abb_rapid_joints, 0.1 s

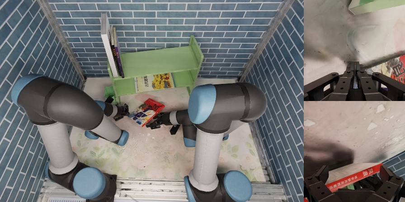R joints -174 -63 145 -194 -37 -215, 365 64 57, 15 82 -56, -81 42 40, 85. L joints -201 -69 147 -198 -103 -68, 436 217 24, 36 -39 -85, 58 -62 53, 1. Camera -113 29 1000, 55 3 -83, 2 -100 -2
T_ROB_R: MoveAbsJ [-174.5,-62.5,144.5,-193.7,-37.1,-214.8], vmax, fine, tool0;
T_ROB_R: g_MoveTo 84.9;
T_ROB_L: MoveAbsJ [-201.4,-69.1,147.2,-197.7,-103.4,-67.8], vmax, fine, tool0;
T_ROB_L: g_MoveTo 1.2;

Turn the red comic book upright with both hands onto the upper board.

T_ROB_R: MoveAbsJ [-174.8,-61.0,144.7,-200.4,-34.1,-198.1], vmax, fine, tool0;
T_ROB_R: g_MoveTo 85.0;
T_ROB_L: g_MoveTo 0.0;
